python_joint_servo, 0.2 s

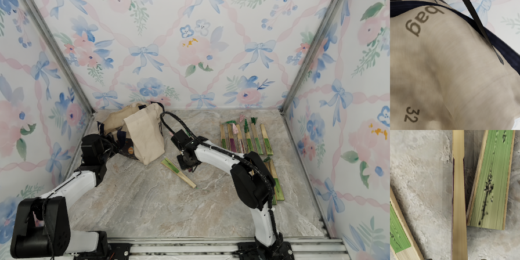R joints 42 117 89 -44 7 18, 354 -13 58, 31 12 -95, 39 -92 1, 34. L joints 3 80 39 22 -4 -117, 426 330 178, 94 10 -33, 25 47 85, 7. Camera -120 -40 889, 63 0 -78, -1 -100 0
right.servo_j([0.736, 2.042, 1.562, -0.776, 0.126, 0.318])
right.gripper.move(0.034)
left.servo_j([0.045, 1.395, 0.684, 0.384, -0.074, -2.047])
left.gripper.move(0.007)

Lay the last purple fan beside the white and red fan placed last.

right.servo_j([0.724, 2.053, 1.514, -0.705, 0.114, 0.294])
left.gripper.move(0.000)
